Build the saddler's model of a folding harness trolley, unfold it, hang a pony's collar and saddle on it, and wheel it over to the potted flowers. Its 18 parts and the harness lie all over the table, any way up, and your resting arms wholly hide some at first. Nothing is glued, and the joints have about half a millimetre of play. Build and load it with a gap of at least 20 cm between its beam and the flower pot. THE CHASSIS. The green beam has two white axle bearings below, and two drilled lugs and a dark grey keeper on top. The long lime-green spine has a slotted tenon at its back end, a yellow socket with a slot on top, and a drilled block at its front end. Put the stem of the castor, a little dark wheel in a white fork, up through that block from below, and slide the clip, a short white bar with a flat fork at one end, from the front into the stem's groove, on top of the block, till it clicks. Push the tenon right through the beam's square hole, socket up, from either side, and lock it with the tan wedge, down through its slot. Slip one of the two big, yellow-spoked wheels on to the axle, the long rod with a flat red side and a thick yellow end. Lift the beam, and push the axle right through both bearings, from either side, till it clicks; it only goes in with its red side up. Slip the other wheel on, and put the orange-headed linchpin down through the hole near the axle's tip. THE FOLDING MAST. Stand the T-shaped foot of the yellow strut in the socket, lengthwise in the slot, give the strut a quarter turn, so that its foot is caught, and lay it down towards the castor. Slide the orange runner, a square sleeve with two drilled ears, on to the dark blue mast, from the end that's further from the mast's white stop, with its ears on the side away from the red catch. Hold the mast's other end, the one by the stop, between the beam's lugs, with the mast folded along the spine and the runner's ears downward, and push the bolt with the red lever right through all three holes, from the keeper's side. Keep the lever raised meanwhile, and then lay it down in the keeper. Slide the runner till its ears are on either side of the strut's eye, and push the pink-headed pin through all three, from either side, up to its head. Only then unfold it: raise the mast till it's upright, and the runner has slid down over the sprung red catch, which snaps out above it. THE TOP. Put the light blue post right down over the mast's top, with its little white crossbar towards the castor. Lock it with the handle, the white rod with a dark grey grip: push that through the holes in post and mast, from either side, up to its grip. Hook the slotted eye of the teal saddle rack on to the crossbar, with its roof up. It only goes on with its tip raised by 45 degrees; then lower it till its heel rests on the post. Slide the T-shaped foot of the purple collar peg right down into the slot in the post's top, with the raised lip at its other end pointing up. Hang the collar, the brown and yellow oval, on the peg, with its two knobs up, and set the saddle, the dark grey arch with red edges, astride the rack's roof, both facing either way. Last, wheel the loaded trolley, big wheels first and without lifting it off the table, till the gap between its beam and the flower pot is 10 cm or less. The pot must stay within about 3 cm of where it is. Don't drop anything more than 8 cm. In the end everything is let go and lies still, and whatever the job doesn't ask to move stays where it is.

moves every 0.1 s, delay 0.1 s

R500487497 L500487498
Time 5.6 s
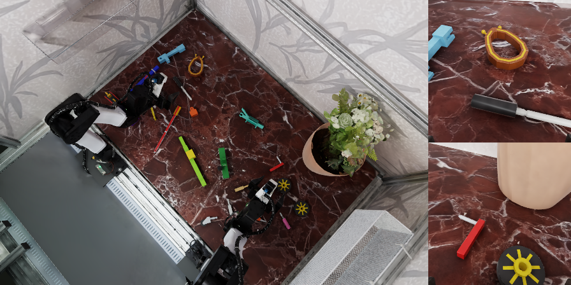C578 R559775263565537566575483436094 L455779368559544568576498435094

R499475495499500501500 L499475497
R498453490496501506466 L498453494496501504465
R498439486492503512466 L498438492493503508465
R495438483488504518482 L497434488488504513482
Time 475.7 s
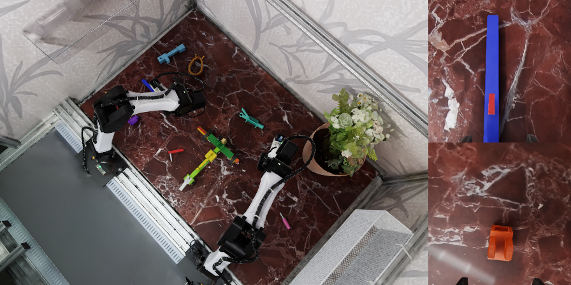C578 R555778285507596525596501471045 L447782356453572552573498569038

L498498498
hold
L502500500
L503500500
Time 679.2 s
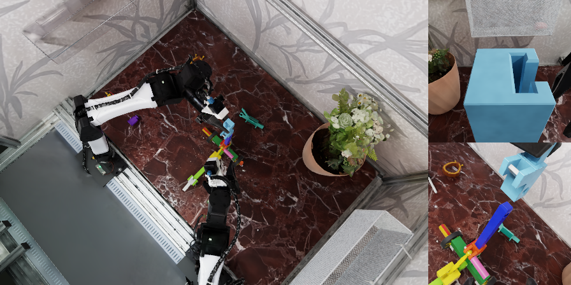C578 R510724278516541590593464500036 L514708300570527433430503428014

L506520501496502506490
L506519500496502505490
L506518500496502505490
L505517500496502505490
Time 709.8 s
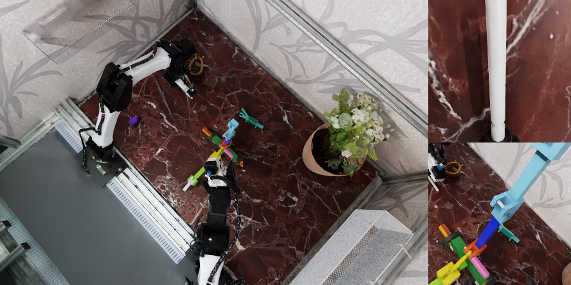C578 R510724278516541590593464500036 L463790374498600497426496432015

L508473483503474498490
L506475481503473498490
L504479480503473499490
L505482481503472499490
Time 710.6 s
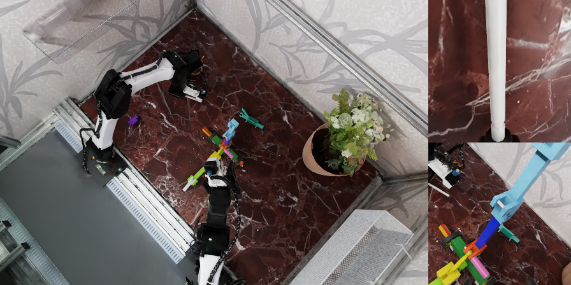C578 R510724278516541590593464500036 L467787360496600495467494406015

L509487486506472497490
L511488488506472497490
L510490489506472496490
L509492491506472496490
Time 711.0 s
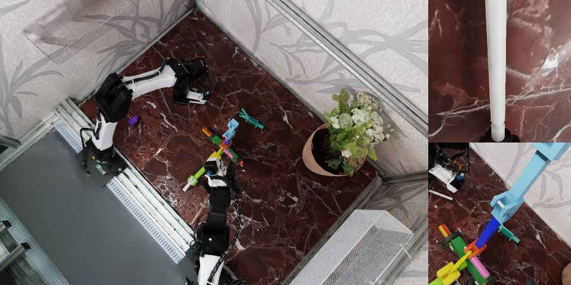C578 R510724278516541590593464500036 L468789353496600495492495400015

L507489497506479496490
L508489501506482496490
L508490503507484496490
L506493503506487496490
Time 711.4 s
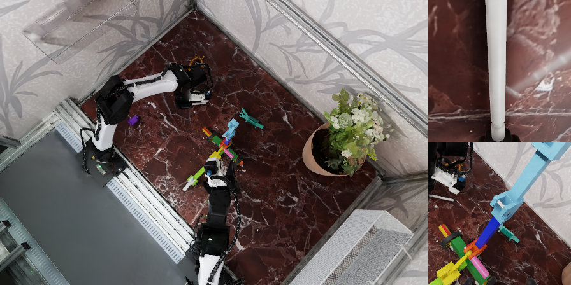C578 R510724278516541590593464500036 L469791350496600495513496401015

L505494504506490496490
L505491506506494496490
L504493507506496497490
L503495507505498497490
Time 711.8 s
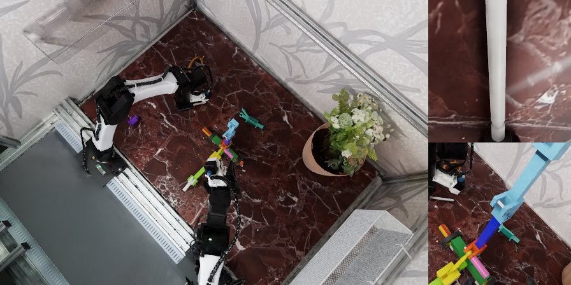C578 R510724278516541590593464500036 L469792349497600496522496402015

L503498507505499497490
L503498507505500498490
L503498507505500498490
L503498507505500498490
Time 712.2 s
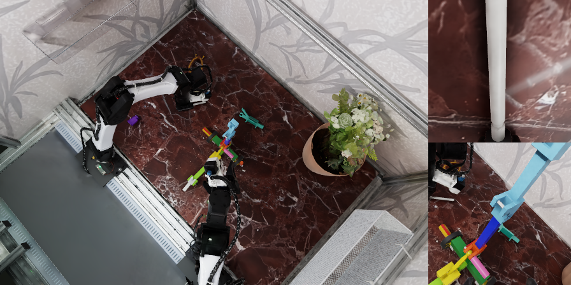C578 R510724278516541590593464500036 L469792349497600496523497403015

L503498507505500498490
L503498507505500498490
L503498507505500498490
L503498506504500498490
L504498506504500498490
L504498506503500499490
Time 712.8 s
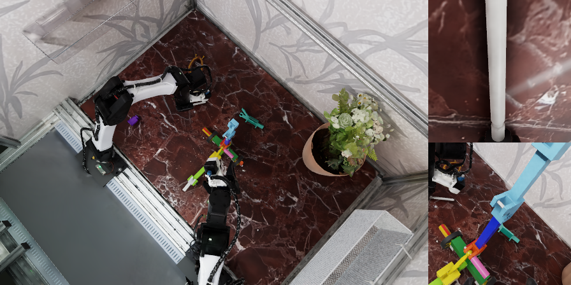C578 R510724278516541590593464500036 L470792349498600497523497403015

L503498505
L501498502
L498498498
L497498497
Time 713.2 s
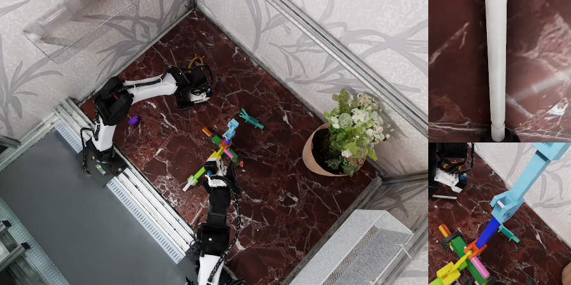C578 R510724278516541590593464500036 L471792351500600501523501403015

L497498497
L498498497
L499498498
L500498499
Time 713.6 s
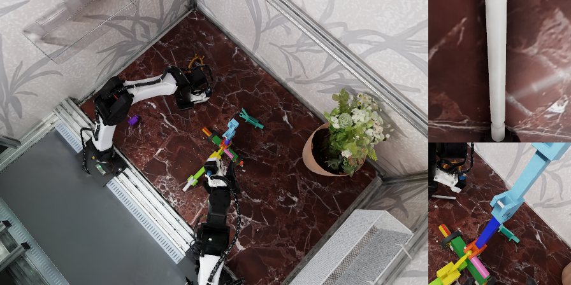C578 R510724278516541590593464500036 L471792351499600501523501403015

hold
hold
hold
hold
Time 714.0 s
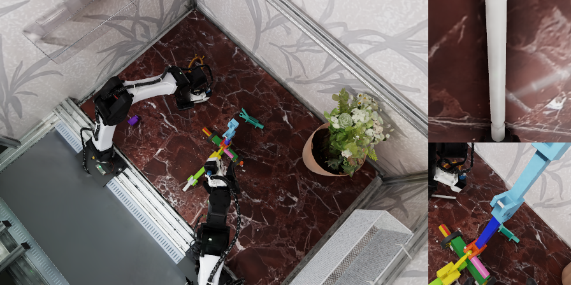C578 R510724278516541590593464500036 L470792351499600500523501403015

R499498498502504500500 L500502500
R498495495504507500500 L500503500
R495499497507513501500 L501503500500500500521
R495505499510518502500 L501502500500500499521
R496515505512522504500 L501502500500500499518
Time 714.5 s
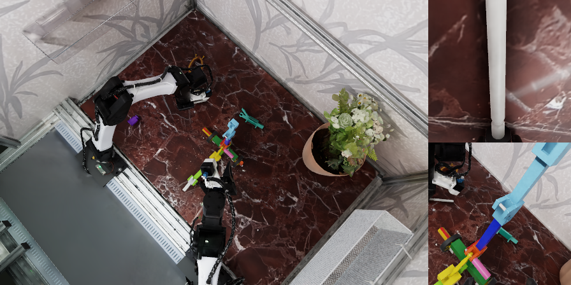C578 R507724277520538590593463495036 L470792351499600500523501403026

R500519509514525505500 L500502500
R503520513517526506500 L500497499
R504519515520527507500 L500492499
R504518515522526508500 L500487499
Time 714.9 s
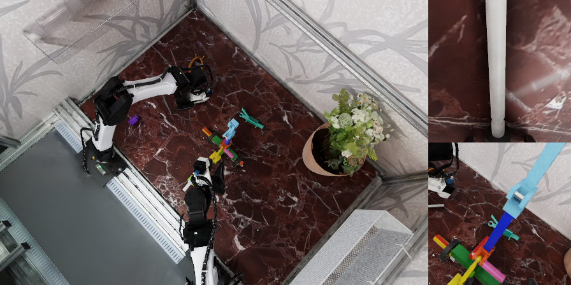C578 R503733281535531588591466476036 L470792351499600500523501403035

R503515515524526508500 L500482500
R504512515525525509500 L500479500
R504511514526524510500 L499477500500499498500
R505509512526522511500 L498475499500498493500
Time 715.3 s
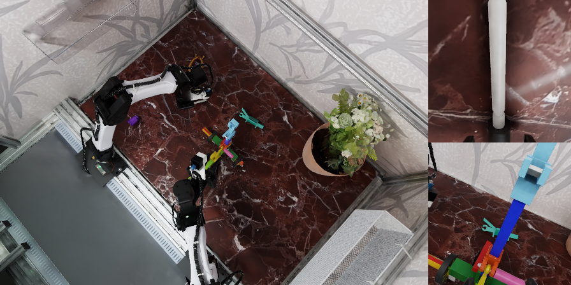C578 R502743287552520583584474453036 L471790351498600500523500403035

R505508511525521511500 L498472499501497488500
R508503507523518510500 L494472498501496481505
R509496506521515509500 L491477499501495477505
R507489503517511507500 L491483499502495474500
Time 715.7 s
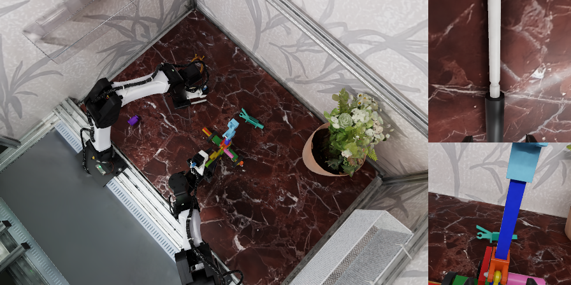C578 R503750291565510575576488436036 L468784349507600499526498403038

R504488501512507506500 L495486500504496471500
R503493500507504504500 L498489500506498470500
R501498500504503502500 L500489502507499468500
R501499500503502502500 L502489504509500468500
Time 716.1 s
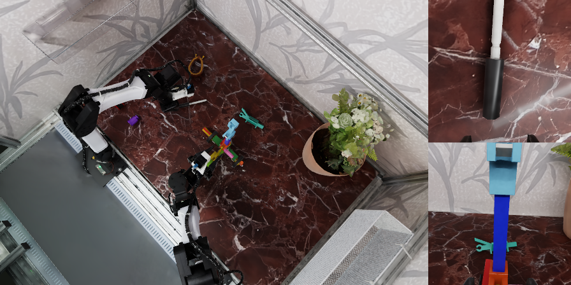C578 R504747292569505572572499431036 L460783347528596501531492405039

L502489505511501468500
L502489505513503468500
L503489506514504468500
R499502501 L508486508513504475500
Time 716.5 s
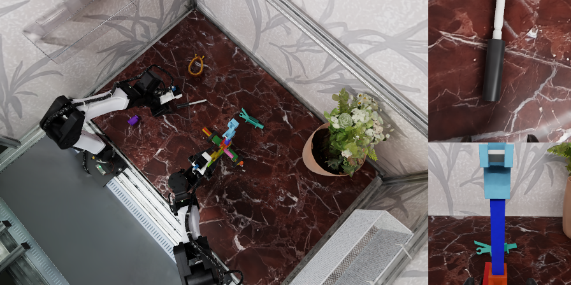C578 R504746292570504571571502430036 L455785345550586507533488406039

L510485508514505476500
L510484508515505477500
L504487506514505478500
L506486506512505483500
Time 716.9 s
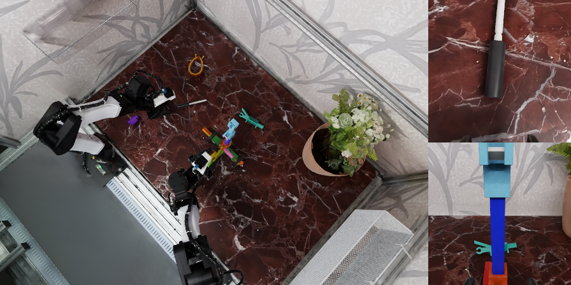C578 R504747292571505571571502429036 L453786345564576512530489405039

L508484507514505482500
L508485506515505480500
L504489504514505481500
L507488506515505482500
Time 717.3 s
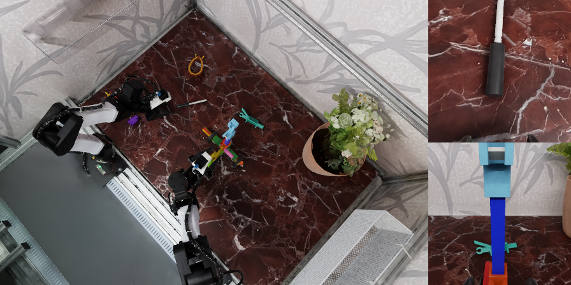C578 R504747292571505571571502429036 L452787345573566516528491404039

L512487508516505483500
L511486506513504486500
L509485506511504489500
L507483506509503491500
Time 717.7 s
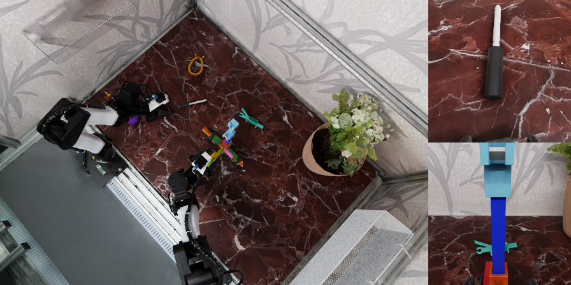C578 R504747292570505571571502429036 L453788346580557518525495403039

L505487504507502493500
L503490502506502495500
L502492501505502496500
L501494500503502497500
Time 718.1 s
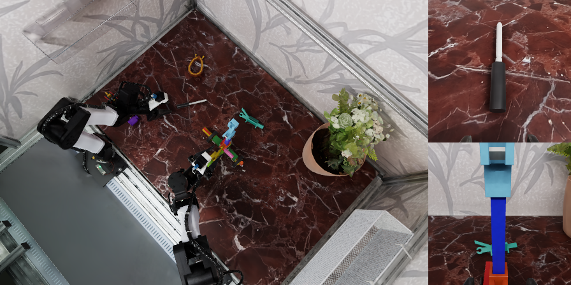C578 R504747292570505571571502429036 L454785347583553520524498403039

L501496501503501498500
L501497500
hold
hold
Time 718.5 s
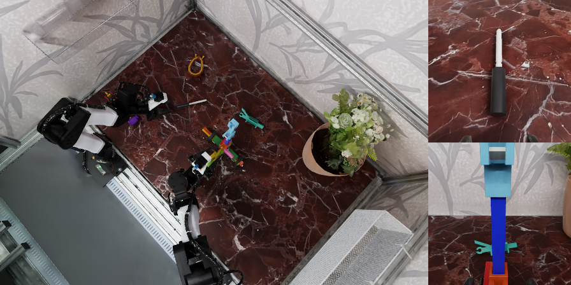C578 R504747292570505571571502429036 L455784347584550520523500403039

hold
R504500505 L504502500
R509500510 L507503500
R513500514499500501500 L509505502
R517501515 L510507504
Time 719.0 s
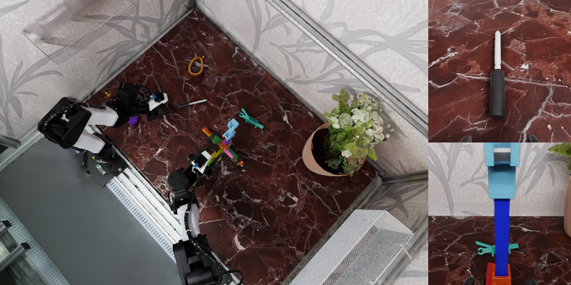C578 R504746294570505571571502429036 L456784347585550520522501402039

R518501515 L510506507
R517503516498499500500 L511503510
R516504515 L512501512501498499500
R515503515 L513500512501498499500
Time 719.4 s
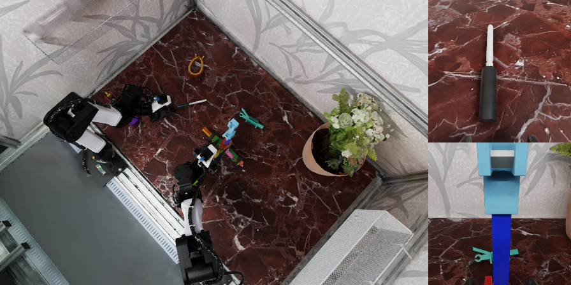C578 R509746298571506570570501429036 L458788346584551518521500402039

R513502512 L513501511
R510502510 L513502510500497499500
R507501506 L513503510500497499500
R505501503 L512503511500496499500
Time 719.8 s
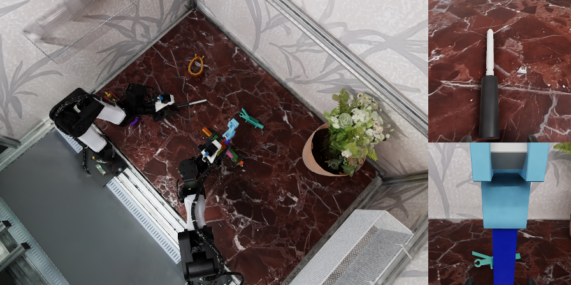C578 R512747302571506571571502429036 L461789347585551517520500402039

R505500501 L511501510501496499500
R505500501 L511500510501496499500
R505500500 L511501510501497500500
R506500500 L510502510500497500500
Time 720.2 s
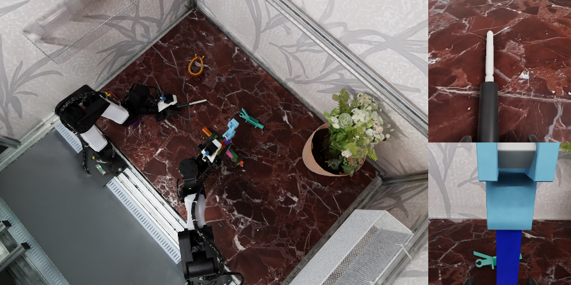C578 R512747302570506571571501430036 L464790347585550518520501402039

R505500500 L509502510500497500500
R503500500 L508503508500496500500
L506502508500497500500
L505501507500497500500
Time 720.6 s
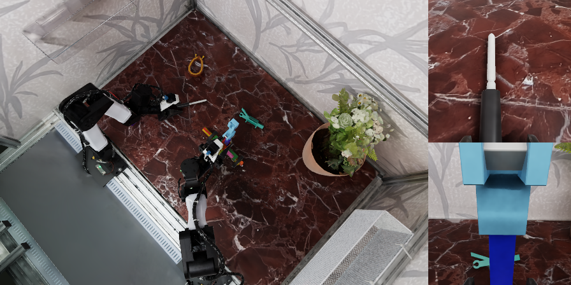C578 R514747302570507571571501430036 L465791348585550518520501402039

L504499508500497500500
L503499507499497500500
L503500507499497500500
L503500507499497500500
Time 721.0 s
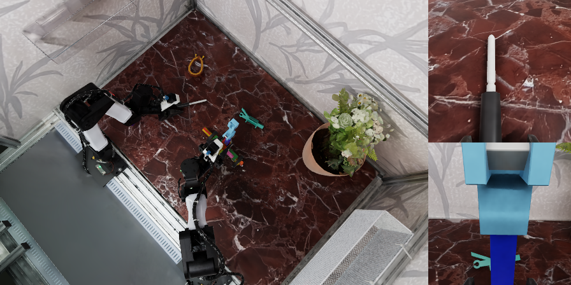C578 R513747302570507571571501430036 L466791349585550518520501402039

L502501505499497500500
L500502503
hold
hold
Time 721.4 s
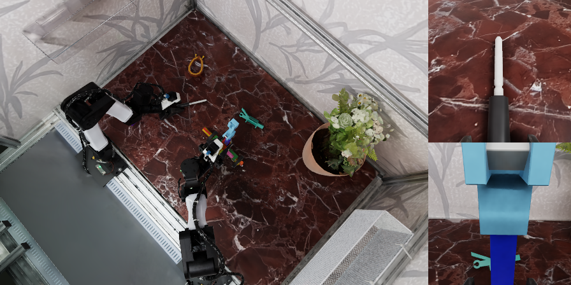C578 R513747302570507571571501430036 L466791350584550520523500403039

hold
hold
R500500500501500500464 L501500499500500500461
R500500500501500500464 L500500499500500500461
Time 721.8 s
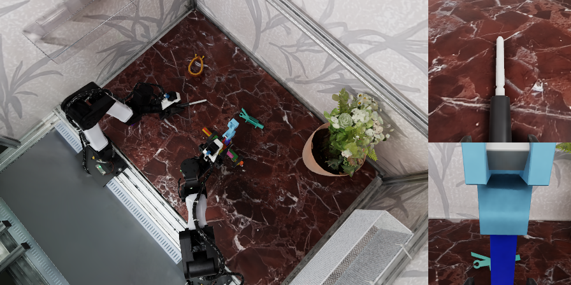C578 R513747302570507571571501430026 L466791350584550520523500403028

R500500500501500500485 L500500499500500500482
R499500500501499501488 L500500500500500500485
R499500500501499501487 L500500500500500500485
R499500500501499501487 L500500500500500500486
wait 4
L500497500
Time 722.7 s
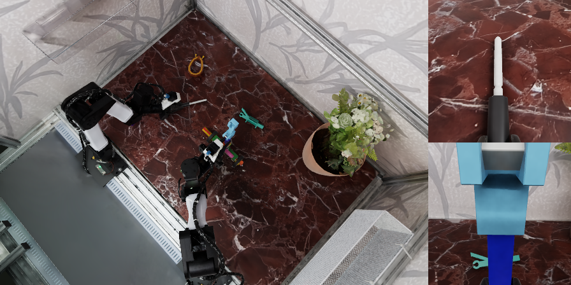C578 R514747302570506571571501430013 L467791350584550520523500403015

L500494500
L500492500
L500489500
L500487500
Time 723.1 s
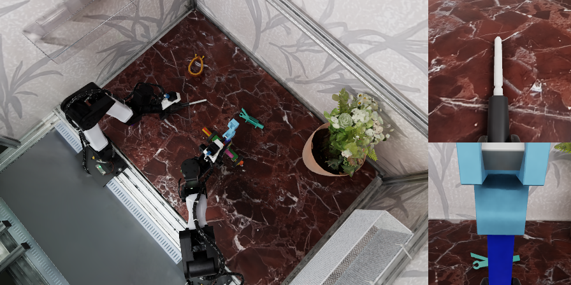C578 R514747302570506571571501429013 L467791350584550520523500403015

L501486500
L501487500
L500488500
L500487500500503502490
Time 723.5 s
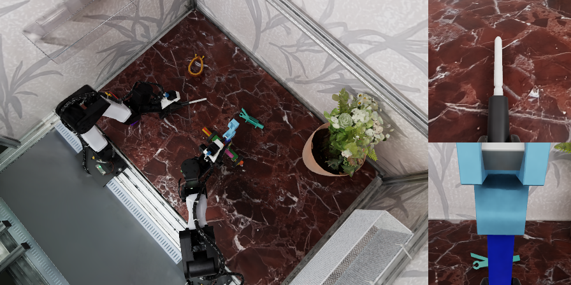C578 R514747302570506571571501429013 L467788350584549521523501403015

L500486500501505503490
L502478498502511504490
L504472492503517506490
L506465486504522507490
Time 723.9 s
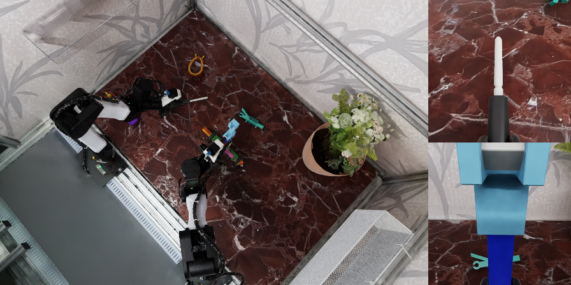C578 R514747302570506571571502429013 L468782351584551518519503402015

L507463479503526508490
L506464473502528508490
L505465469501529509490
L505464466500529508490
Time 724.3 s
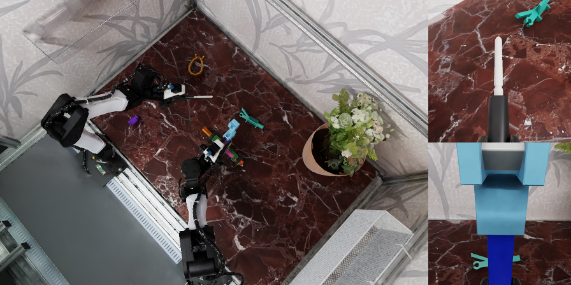C578 R514747302570506571571502430013 L473768351584553505499511401015

L506460463500530506490
L506458462499530504490
L506459462498530503490
L506462461497530503490
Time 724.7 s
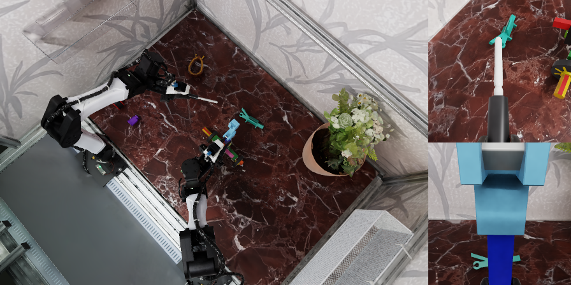C578 R514747302570506571571502430013 L479753346582556487473518405015

L506465460496530502490
L506465460495529501490
L506465460495529499490
L505471461494526498490
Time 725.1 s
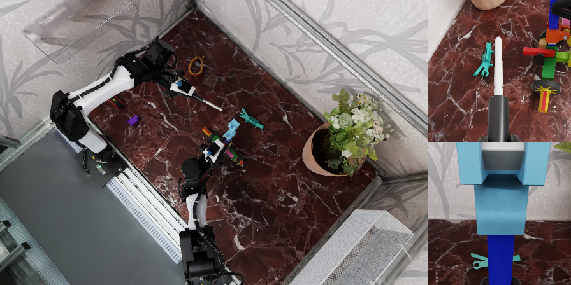C578 R514747302570506571571502430013 L485739340576556469450522416015

L503477463493524497490
L499487467492519498490
L498491473493514499490
L498494477493509500490
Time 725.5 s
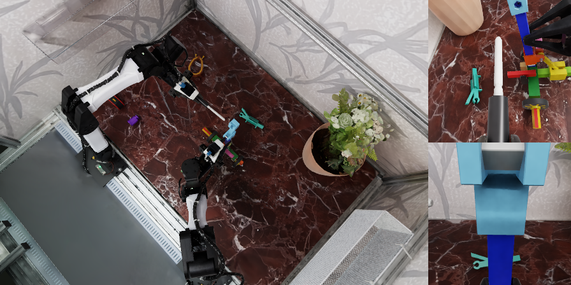C578 R514747302570506571571502430013 L490733333570554454434524428015

L499494479494506500490
L500494483494505500490
L500494484494503500490
L501494486494503500490
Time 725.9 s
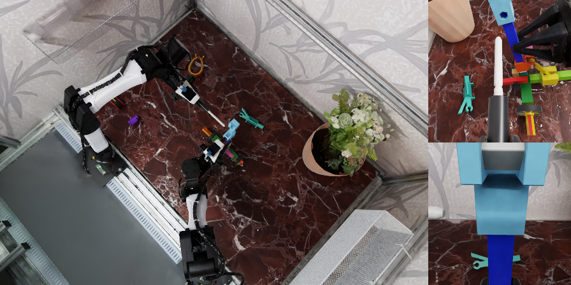C578 R514747302570506571571502430013 L491733329568554450431523431015

L502494486494502500490
L500495488494502500490
L498495491495501500490
L497496492495501500490
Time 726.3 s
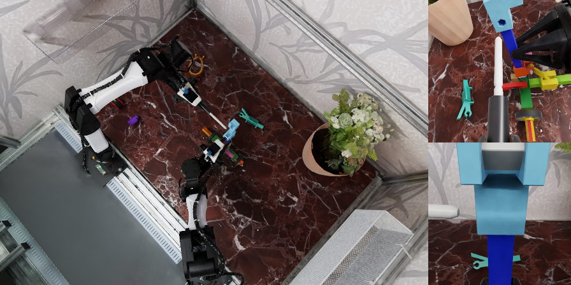C578 R514747302570506571571502430013 L492733327568553449431523432015

L496496492495501500490
L495497492495502501490
L494497491495502501490
L494497491495502501490
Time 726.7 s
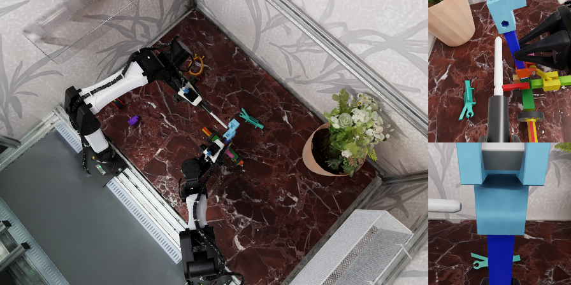C578 R514747302570506571571502430013 L493732328568553449431523432015

L495497493496502501490
L496498495497501501490
L497498497
L499498499
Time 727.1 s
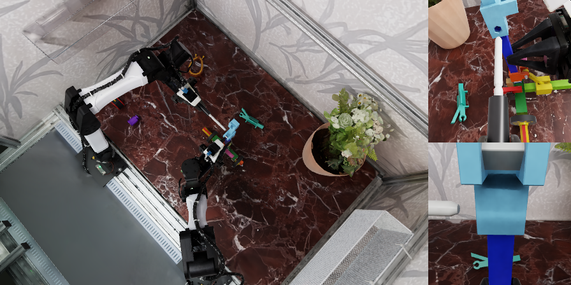C578 R514747302570506571571502430013 L492732326567551446430519431015

hold
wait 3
L502499499
L503499498499500499490
L504499498
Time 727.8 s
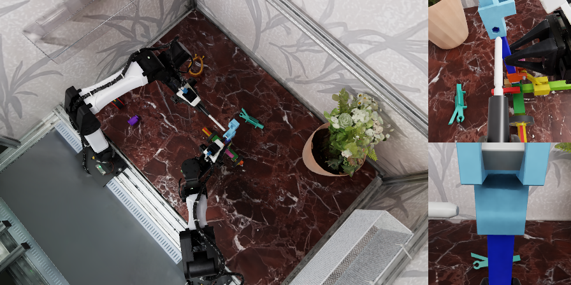C578 R514747302570506571571502430013 L491732325566551445429518432015

L505499498
L506499498499499499490
L507499498498499498490
L505500499
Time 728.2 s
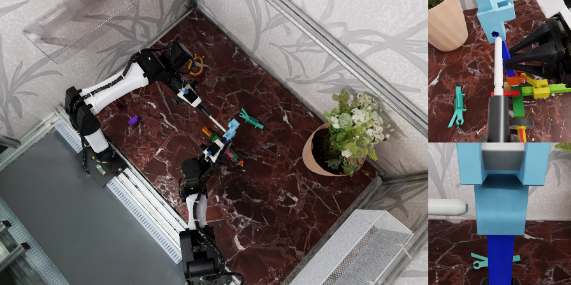C578 R514747302570506571571502430013 L492732324566550445429518432015

L504499501
L503498501
L502498501
L502498501
